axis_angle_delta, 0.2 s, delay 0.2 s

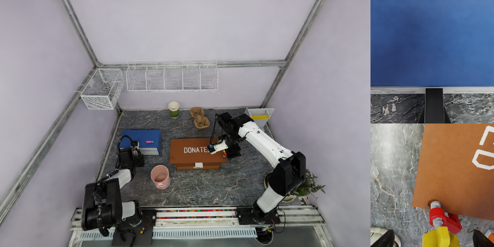R 277 -170 165, 0 0 -100, 97 23 0, 83. L 322 337 42, 73 -1 -69, -1 -100 0, 9. Camera -115 52 888, 63 0 -77, -1 -100 -1

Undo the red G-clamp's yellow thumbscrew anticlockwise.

right position: 0.1 0.0 0.0; rotation: 0.01 0.00 -1.00 52.5
left gripper: 0.3
